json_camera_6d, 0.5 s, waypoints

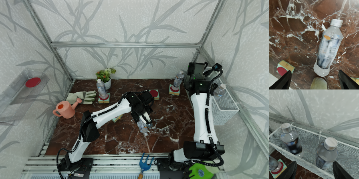R 415 -32 658, 84 -4 54, 42 68 -60, 63. L 63 181 817, 28 52 81, -83 55 -6, 84. Camera 896, 1 -63 -77
{"right": {"position": [0.415, -0.032, 0.658], "rotation": [0.343, -0.735, -0.585, 0.423, 0.677, -0.602], "gripper": 0.063}, "left": {"position": [0.063, 0.181, 0.817], "rotation": [0.476, 0.655, -0.587, -0.833, 0.550, -0.063], "gripper": 0.084}}

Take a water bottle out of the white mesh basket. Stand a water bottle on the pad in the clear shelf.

{"right": {"position": [0.431, -0.020, 0.635], "rotation": [0.398, -0.714, -0.577, 0.406, 0.701, -0.587], "gripper": 0.062}, "left": {"position": [0.058, 0.223, 0.834], "rotation": [0.327, 0.736, -0.593, -0.941, 0.313, -0.131], "gripper": 0.084}}
